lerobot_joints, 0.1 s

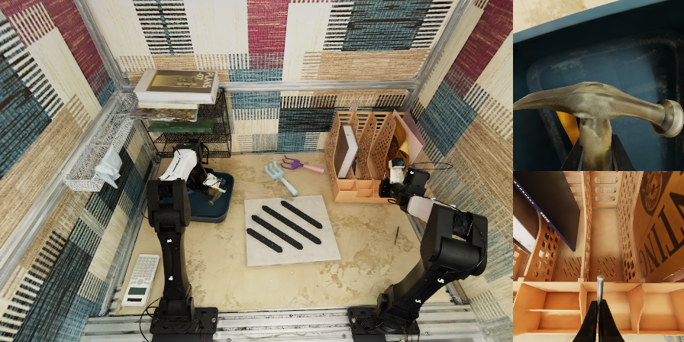R joints -20 99 55 8 -14 -10, 459 -427 118, 81 -4 -58, -5 -100 0, 4. L joints 1 128 111 -69 8 110, 454 288 78, 6 -13 -99, -94 32 -10, 23. Camera -137 74 885, 65 1 -76, 0 -100 -1
{"right_j1.pos": -19.6, "right_j2.pos": 99.1, "right_j3.pos": 55.3, "right_j4.pos": 8.0, "right_j5.pos": -14.1, "right_j6.pos": -9.5, "right_grip.pos": 4, "left_j1.pos": 0.7, "left_j2.pos": 127.8, "left_j3.pos": 111.4, "left_j4.pos": -69.2, "left_j5.pos": 7.8, "left_j6.pos": 110.1, "left_grip.pos": 25}

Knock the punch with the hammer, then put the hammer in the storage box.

{"right_j1.pos": -19.3, "right_j2.pos": 102.9, "right_j3.pos": 52.5, "right_j4.pos": 15.4, "right_j5.pos": -14.1, "right_j6.pos": -9.5, "right_grip.pos": 0, "left_j1.pos": 0.8, "left_j2.pos": 133.6, "left_j3.pos": 111.4, "left_j4.pos": -68.9, "left_j5.pos": 7.7, "left_j6.pos": 109.8, "left_grip.pos": 0}
